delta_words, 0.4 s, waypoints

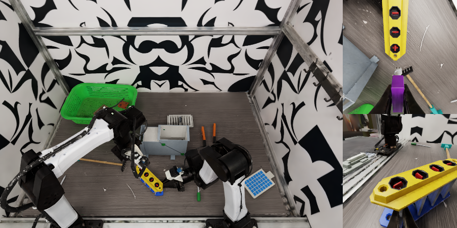R -34 849 270, -93 17 -31, -32 -1 95, 4. L -157 732 346, 7 100 -4, -67 2 -74, 14. Camera 884, 1 79 62, 100 -1 0

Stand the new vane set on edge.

R right 0 close 4 L left 73 down 24 near 5 tipnear 11 ccw 21 tipright 23 close 14
